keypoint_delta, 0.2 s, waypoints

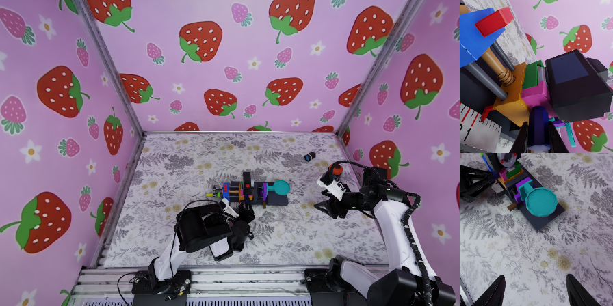R 335 701 357, -52 74 41, 63 1 78, 63. L 68 808 405, 25 10 96, 39 -92 -1, 19. Camera 883, 0 77 64, 100 0 0

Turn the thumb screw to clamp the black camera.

L501496501490520500503485500
